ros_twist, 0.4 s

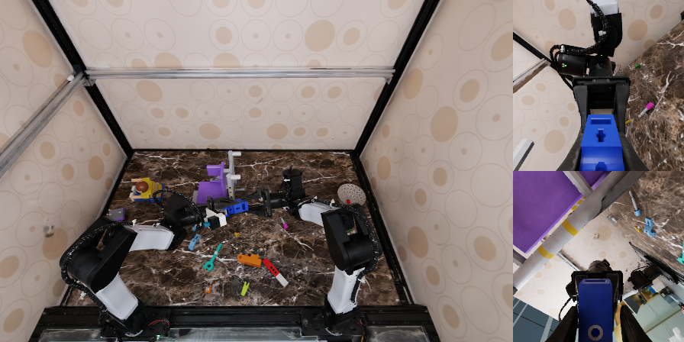R 336 -28 163, -5 99 -15, -66 -15 -74, 41. L 307 7 186, 23 -97 -2, -65 -13 -74, 30. Camera -109 -58 888, 64 -1 -77, 0 -100 1

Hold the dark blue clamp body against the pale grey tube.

right_twist: {linear: {x: -0.001, y: 0.028, z: -0.003}, angular: {x: -0.01, y: -0.01, z: -0.02}}
right_gripper: {position: 0.040}
left_twist: {linear: {x: 0.000, y: 0.000, z: 0.000}, angular: {x: 0.00, y: 0.00, z: 0.00}}
left_gripper: {position: 0.025}
